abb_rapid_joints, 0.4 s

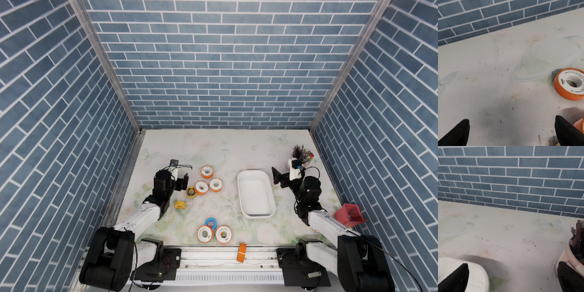R joints 1 66 16 39 -15 -3, 350 -262 166, 95 25 -18, 26 -96 2, 93. L joints -10 69 23 18 -3 7, 349 251 112, 87 -11 -47, -20 -97 -13, 93. Camera -115 50 901, 63 -1 -78, 0 -100 1
T_ROB_R: MoveAbsJ [0.9,65.8,16.5,39.2,-14.6,-3.1], vmax, fine, tool0;
T_ROB_R: g_MoveTo 92.8;
T_ROB_L: MoveAbsJ [-9.8,69.1,23.0,18.1,-2.8,7.1], vmax, fine, tool0;
T_ROB_L: g_MoveTo 92.8;

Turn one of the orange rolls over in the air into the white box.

T_ROB_R: MoveAbsJ [6.9,65.8,18.6,37.6,-25.1,2.1], vmax, fine, tool0;
T_ROB_L: MoveAbsJ [-20.3,73.5,40.5,-16.0,-8.2,9.5], vmax, fine, tool0;
